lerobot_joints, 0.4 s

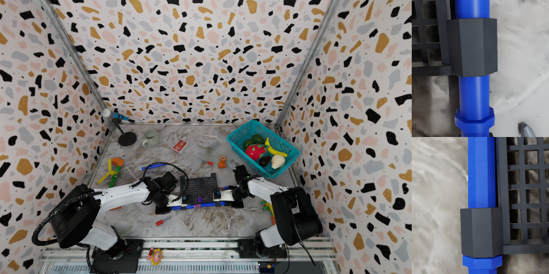R joints 17 86 36 -34 -27 -76, 192 -166 17, -5 46 -88, 100 7 -2, 16. L joints -44 88 43 -39 9 41, 167 110 22, -2 -19 -98, -100 -7 3, 15. Camera -114 -55 889, 64 -1 -76, 0 -100 1
{"right_j1.pos": 16.8, "right_j2.pos": 86.0, "right_j3.pos": 35.6, "right_j4.pos": -34.2, "right_j5.pos": -27.3, "right_j6.pos": -75.6, "right_grip.pos": 15, "left_j1.pos": -43.6, "left_j2.pos": 88.5, "left_j3.pos": 43.4, "left_j4.pos": -38.7, "left_j5.pos": 8.7, "left_j6.pos": 41.3, "left_grip.pos": 15}

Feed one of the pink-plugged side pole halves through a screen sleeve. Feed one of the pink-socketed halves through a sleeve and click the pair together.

{"right_j1.pos": 13.4, "right_j2.pos": 86.2, "right_j3.pos": 36.1, "right_j4.pos": -35.4, "right_j5.pos": -28.4, "right_j6.pos": -80.1, "right_grip.pos": 0, "left_j1.pos": -42.3, "left_j2.pos": 87.5, "left_j3.pos": 42.9, "left_j4.pos": -37.4, "left_j5.pos": 9.0, "left_j6.pos": 42.4, "left_grip.pos": 0}
